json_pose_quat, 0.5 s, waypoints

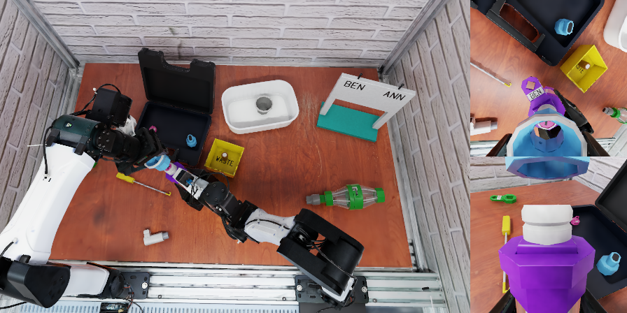R 291 116 100, 56 76 -34, 83 -55 13, 46. L 315 178 212, 14 -34 -93, 45 -81 36, 61. Camera 67 -30 911, 34 0 -94, 2 -100 1
{"right": {"position": [0.291, 0.116, 0.100], "rotation": [0.225, -0.701, -0.419, -0.530], "gripper": 0.046}, "left": {"position": [0.315, 0.178, 0.212], "rotation": [0.185, 0.952, 0.242, 0.025], "gripper": 0.061}}

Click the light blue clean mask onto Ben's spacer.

{"right": {"gripper": 0.001}, "left": {"position": [0.313, 0.173, 0.203], "rotation": [0.184, 0.953, 0.240, 0.024], "gripper": 0.021}}
